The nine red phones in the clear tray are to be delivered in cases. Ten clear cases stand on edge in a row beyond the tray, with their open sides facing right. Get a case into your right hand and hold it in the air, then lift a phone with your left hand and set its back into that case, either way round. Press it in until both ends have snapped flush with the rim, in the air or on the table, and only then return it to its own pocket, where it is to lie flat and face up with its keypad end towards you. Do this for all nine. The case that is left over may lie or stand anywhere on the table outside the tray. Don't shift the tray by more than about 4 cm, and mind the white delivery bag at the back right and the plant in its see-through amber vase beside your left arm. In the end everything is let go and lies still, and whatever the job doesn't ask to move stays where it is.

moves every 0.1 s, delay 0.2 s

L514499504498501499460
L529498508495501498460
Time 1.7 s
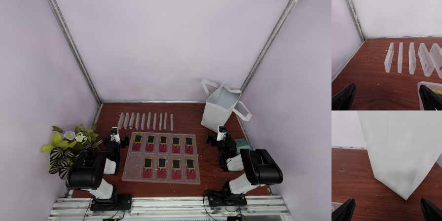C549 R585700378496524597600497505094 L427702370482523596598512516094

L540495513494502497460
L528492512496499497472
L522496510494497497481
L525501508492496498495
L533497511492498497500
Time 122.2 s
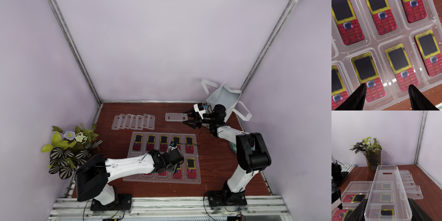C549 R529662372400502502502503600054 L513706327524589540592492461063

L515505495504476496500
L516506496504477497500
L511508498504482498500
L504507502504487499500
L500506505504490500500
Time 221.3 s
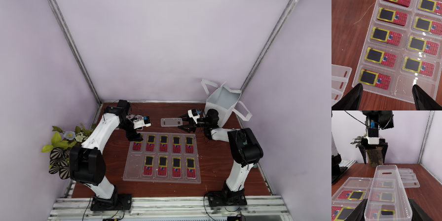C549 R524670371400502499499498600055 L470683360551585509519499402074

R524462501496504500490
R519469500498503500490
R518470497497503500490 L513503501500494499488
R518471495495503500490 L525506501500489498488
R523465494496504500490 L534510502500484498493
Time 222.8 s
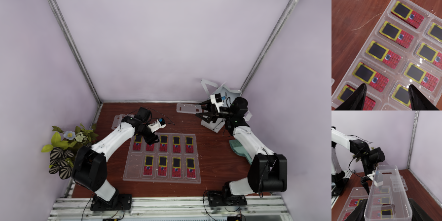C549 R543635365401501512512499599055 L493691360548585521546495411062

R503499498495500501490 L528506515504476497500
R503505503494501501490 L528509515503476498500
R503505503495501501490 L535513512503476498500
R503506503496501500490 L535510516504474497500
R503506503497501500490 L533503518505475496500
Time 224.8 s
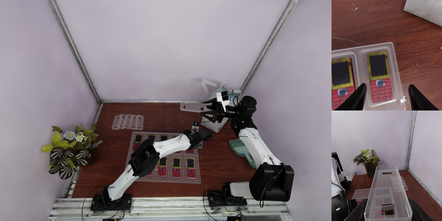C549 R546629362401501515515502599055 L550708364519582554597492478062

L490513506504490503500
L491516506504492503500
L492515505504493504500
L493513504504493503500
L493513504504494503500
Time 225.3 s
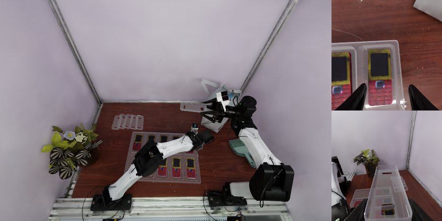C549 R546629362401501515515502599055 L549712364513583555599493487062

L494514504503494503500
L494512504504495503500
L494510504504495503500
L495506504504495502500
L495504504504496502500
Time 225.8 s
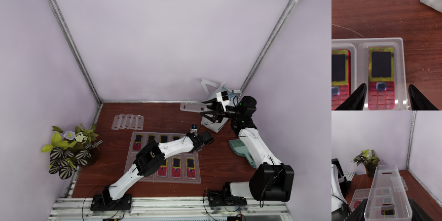C549 R546629362401501515515502599055 L548715364510584554599495489062

L495503504504496502500
L495504504504496502500
L496504503504497502500
L497503502503498502500
L498502501
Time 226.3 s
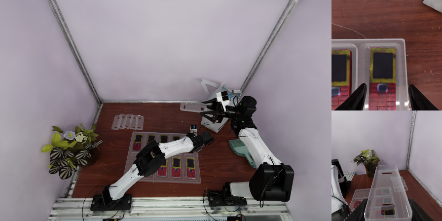C549 R546629362401501515515502599055 L548716364508583556600496492062

hold
hold
hold
hold
hold
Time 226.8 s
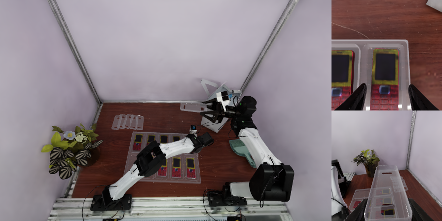C549 R546629362401501515515502599055 L547716364506581558600498493062

L499507500499500501500
L498513499498500502500
L498514499
L498515499498500503500
L498513499
L499511499499500502500
L499509499
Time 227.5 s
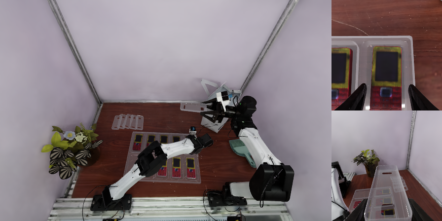C549 R546629362401501515515502599055 L546721364504582557600500493062

L499506500
L499507500499500501500
L499508500499500502500
L499508499
L499505500
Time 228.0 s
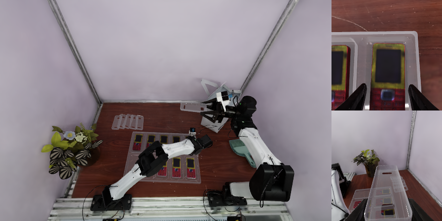C549 R546629362401501515515502599055 L546724364503583556600501493062

hold
hold
hold
L500500500499500500460
L500500500499500500460
L500500500499500501460
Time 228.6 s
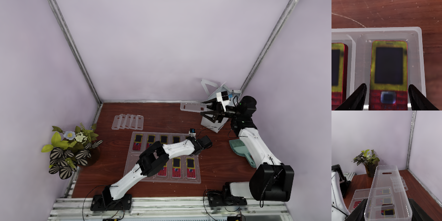C549 R546629362401501515515502599055 L546725364502583555600502493057

L500499500499500500460
L500499500499500500460
L502484501501500497490
L504470501502500494490
L506455502504500492490
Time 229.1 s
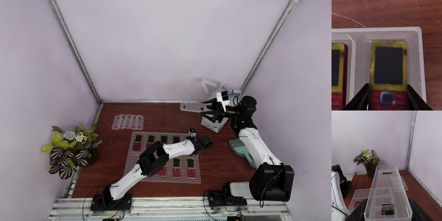C549 R546629362401501515515502599055 L546725364502583555600503493052

L506453502504500491490
L507440504505504490490
L507431504505507490490
L506428503504510491490
L493435500503515494490
L479444499503519497490
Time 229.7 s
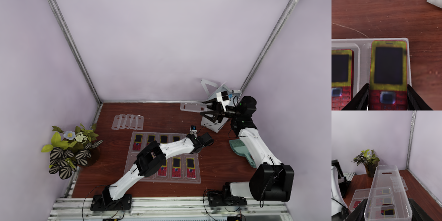C549 R546629362401501515515502599055 L547715364507582557600498491052

L471454500502519498490
L470459504503520497490
L472461504504521495490
L470463501504523495490
L470461501505523494490
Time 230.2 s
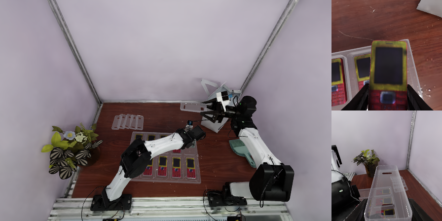C549 R546629362401501515515502599055 L536702363516583554596499473052

L472459502505524494490
L472460501506524494490
L471463499505525494490
L470465497505525495490
L470466497505525495490
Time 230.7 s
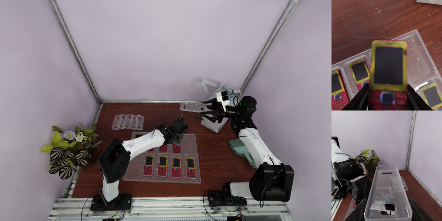C549 R546629362401501515515502599055 L519695363527584548588499452052

L469467496505525495490
L467469493505526497490
L466471491504526497490
R494512507500499500490 L467472489504526498490
R489524514500497500490 L467474487504526498490
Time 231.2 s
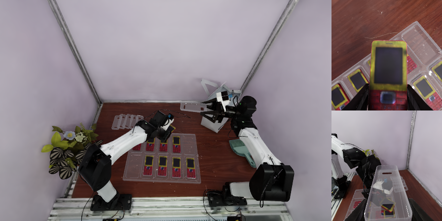C549 R546629362401501515515502599055 L503687365538583542575499434052

R484535521500496500490 L467475486503527498490
R486531519499497500490 L479478487503522497490
R484530515501497500490 L479475487504522496490
R482528512504496500490 L479469488505523495490
R478535513504495500490 L472464490506524494490
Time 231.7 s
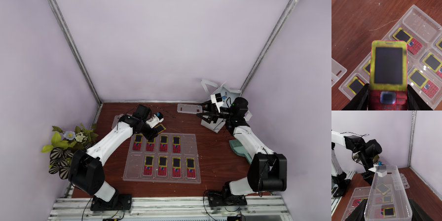C549 R543639367401502512512506599055 L487684363543585531559499420052

R483530512502496500490 L479467492507520494490
R483531510502497500490 L482472488506522495490
R482530507504497500490 L482477486505523496490
R477537506504496500490 L476476488505524495490
R481531506503497500490 L482482491504519495490
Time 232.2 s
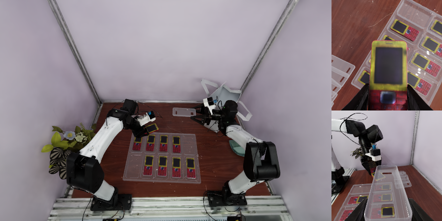C549 R538651371400502507508505600055 L476678363548584523543500410052

R482532504503497500490 L495499490502517495490
R481532502504496500490 L506513489502516495490
R478539500504495500490 L508522492502514495490
R481533500502496500490 L508518494502511495490
R482532497503497500490 L508507499504508494490
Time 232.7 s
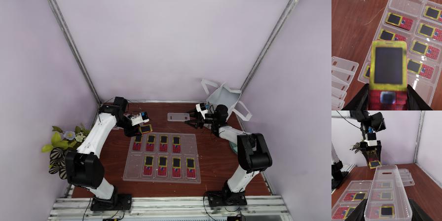C549 R531664372400502503503504600055 L468678361551585515528501404052

R481532494504497500490 L509495502506505493490
R478539492504496500490 L509492501505504493490
R482533494502496500490 L508492500504503493490
R480531493502496500490 L508492499503503493490
R476528491504495500490 L507493498503503494490
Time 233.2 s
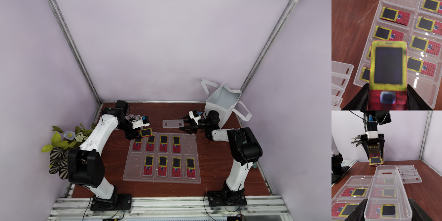C549 R525677370400503498498505600055 L469683361551585512522501402052

R470533487503494500490 L504493498503502496490
R476528490502495500490 L502494499502501497490
R472520492502495500490 L500494499
R466512493503494501490 L499496500
R456509492503492501490 L499498500
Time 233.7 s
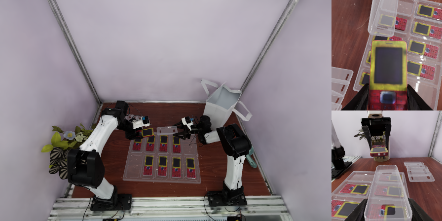C549 R517688366400503492492505600055 L471682360556582512519501402052

R464507495503493501490
R465505495502495501490
R463504495501495501490
R458505494500495501490
R463506493500495501490
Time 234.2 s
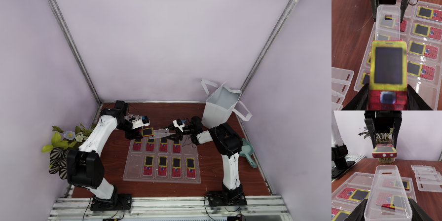C549 R504690363401503483483501599055 L471681360557581513519502402052

R469504494
R474502497
R475500498
R476502497
R480504498497500498490
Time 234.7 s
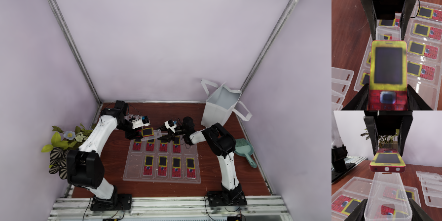C549 R492689360402501478478498598055 L471681360557581513519502402052

R483505499497500498490
R484505499497500498490
R484505498
R484504498
R485504498
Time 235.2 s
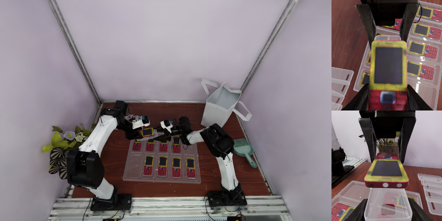C549 R487688359402502479479500598055 L471681360557581513519502402052

R488505499
R490506499
R492506499
R492506499
R493506499
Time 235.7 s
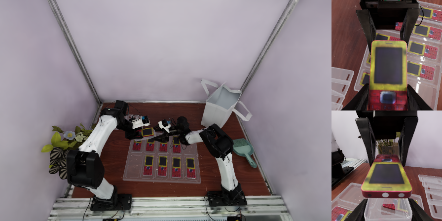C549 R485687358402502479479501598054 L471681360557581513519502402052

R493506499
R494506499
R496505499
R499503500
hold
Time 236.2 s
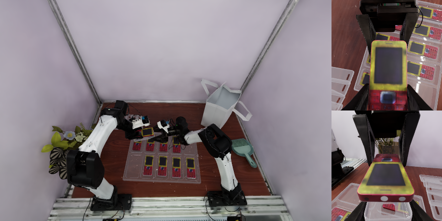C549 R483688358402502478478501598054 L471681360557581513519502402052

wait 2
L500504500501499501490
L500507500
L500510500501498500490
L501513499
L501515500500497500490
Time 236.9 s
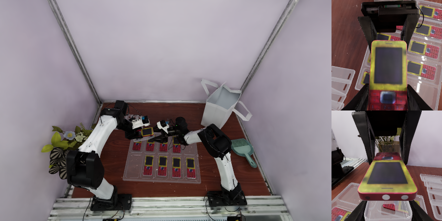C549 R483689358402502478478502598054 L470681360556582514520503402052

L501514501501497500490
L501511501
L502507501
L502505501
L502505500
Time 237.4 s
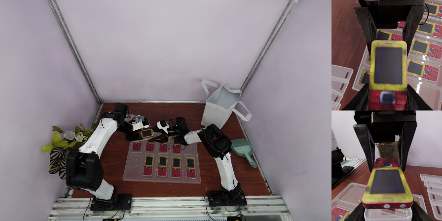C549 R483689358402502478478502598054 L470685360556582516522504403052

L502505498
L502505498
L502504498
L501502500
hold
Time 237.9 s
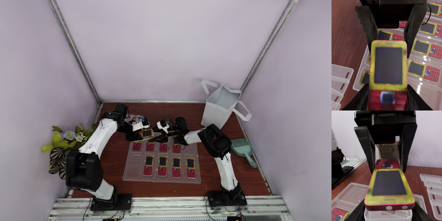C549 R483689358402502478478502598054 L470686360556582517523504403052

hold
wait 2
L501501498
L501502498499501501490
L501501498
hold
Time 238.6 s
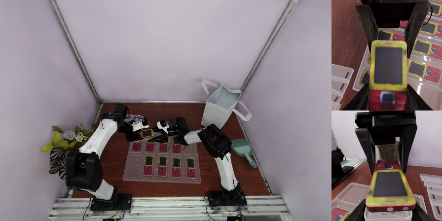C549 R483689358402502478478502598054 L470686360556581517524504403052

hold
hold
hold
hold
hold
hold
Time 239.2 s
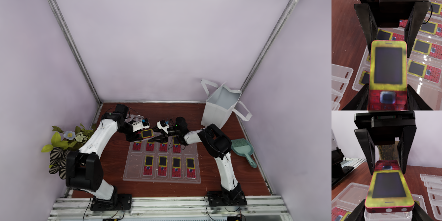C549 R483689358402502478478502598054 L470686360555582517523504403052

hold
hold
L500499502
hold
hold
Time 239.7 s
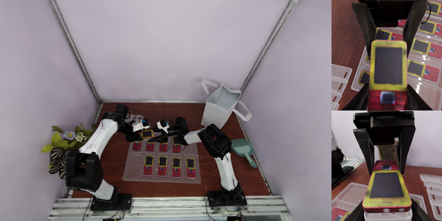C549 R483689358402502478478502598054 L470686360555582516523503403052

hold
L500502500500500500521
L500503500500500500521
L500510500500500500519
L500517500
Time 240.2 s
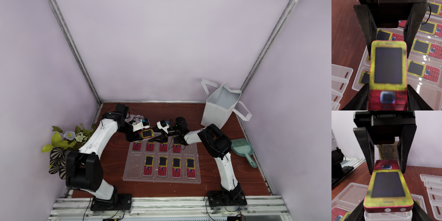C549 R483689358402502478478502598054 L470686360555582516523504403062

L500519500
L500517499
L500511501500500500460
L500509501500500500460
L500509499499500500460
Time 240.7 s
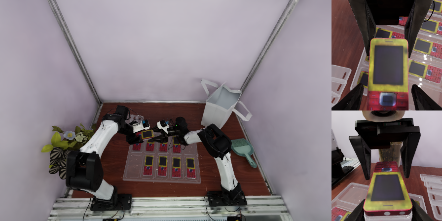C549 R483689358402502478478502598054 L470689360555582516523504403062

L500509499499500500460
L500509499499500500460
L500509499499500500460
R500499500500499500527 L500508499
R500497500500499501527 L500506499
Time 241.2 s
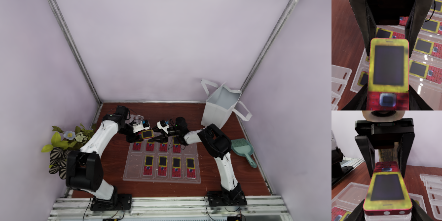C549 R483689358402503478478501598054 L470689360555582517523504403052

R499496500500500501523 L500504499
R499497499
L500496501
L500496501
R500500499522500505500 L500496501
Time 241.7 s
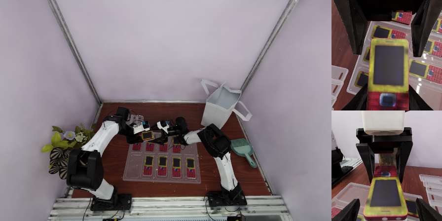C549 R483689358402502478478501598080 L470692360555582515523502403052

R500500499544499509500 L500496501
R500500499562499514500 L500496501
R500500500572500516500 L500496501
R500500500576500517500 L500496501
R500500500579500517500 L500496501
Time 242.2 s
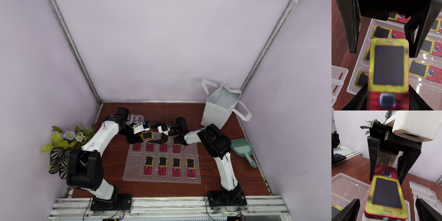C549 R483690358402501479480464591080 L470692360555582515523502403052

R500501500580500517500 L500496501
R500501500581500517500 L500497501
R491500498559499512470 L500497500
R484500496537499507470
R482500495519499503484
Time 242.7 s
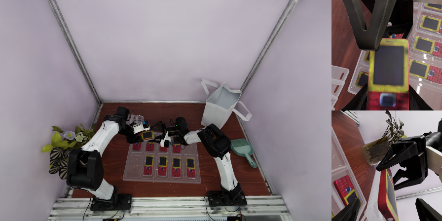C549 R482692360402500478495403525073 L470691360555582516523503403052

R481505493509499500500
R484508496504500499500
R485509498
R486510498
R487509498
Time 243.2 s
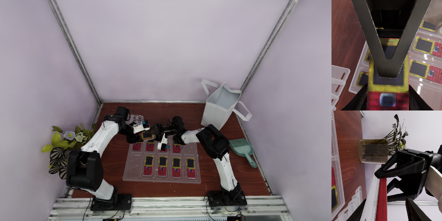C549 R477689358403499476501400499051 L470691360555582516523504403052

R489509499
R492509499499501498490
R495509500499501498490
R496508499500501498494
R496505499
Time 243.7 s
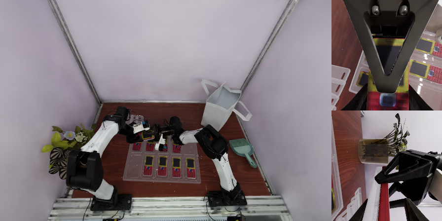C549 R474690358403499476501400499044 L470691360555582516523504403052

R496505499
R497505500
R498504500499501499483
R500504501499500499483
R500502500500500500491
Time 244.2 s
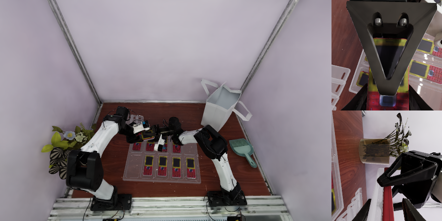C549 R473691358403500476500400499037 L470691360555582516523504403052

R500497500 L500502500
R500497500 L500502500
R500497500
R500497500 L500502500500500500515
R500497500 L500502500500500500515
R500498500 L500502500500500500513
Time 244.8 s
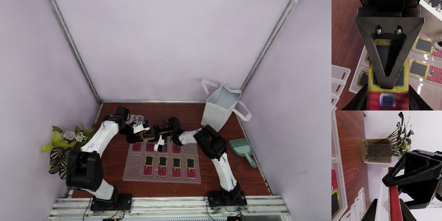C549 R473692358403501477499400500024 L470690360555582517523504403052

hold
hold
hold
R500500500499500500476 L500499500
R500500500499500500476 L500495500
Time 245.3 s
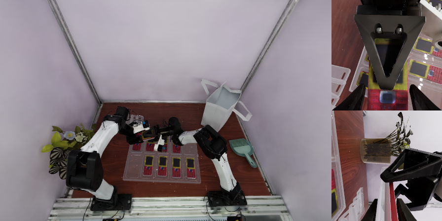C549 R473692358403501477500400499024 L470691360555582517523504403066

R500500500499500500489 L500495500
R500501500499500499489 L500495500
R500501500499500499489 L500495500
L500495500
L500495500
L500495501
L500495501
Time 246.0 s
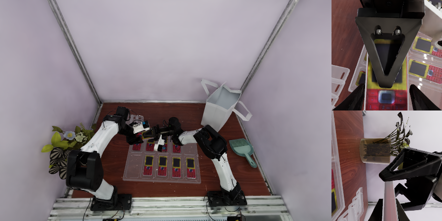C549 R473692358403500477500400498012 L470691360555582516523503403066

L500497501
hold
hold
hold
hold
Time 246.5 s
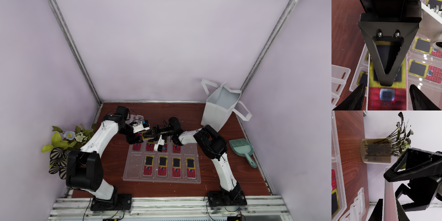C549 R473692358403501477499400499012 L470690360555582516523504403066

L500499500500500500460
L500499500500500500460
L501499500500500499460
L501499500500500499460
L500499500500500499460
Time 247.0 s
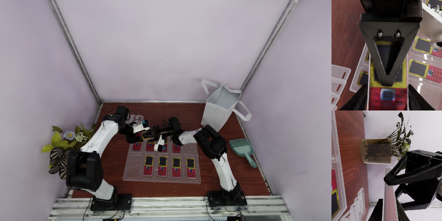C549 R473692358403501476499400500012 L470690360555582516523504403056

R500499500501500501539
R500499500501500501539
R500499500501500501528
hold
hold
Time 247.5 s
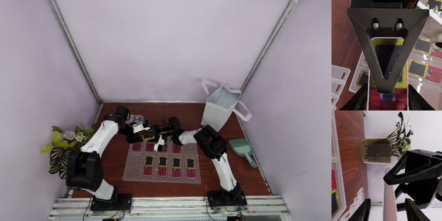C549 R473692358403501477499400499049 L470690360555582516523503403056

hold
hold
R515501503498500499516
R530502507496501499516
R532503507496501499508
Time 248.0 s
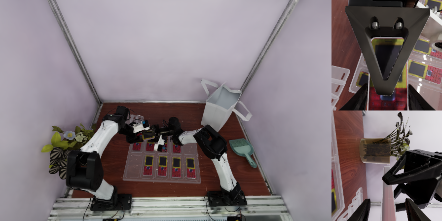C549 R473691358403500477500400498053 L470690360556582516523503403056

R540498509497501500529
R542491508500500501529
R547489506500499501516
R549487506501501501500
R549487505500503500500
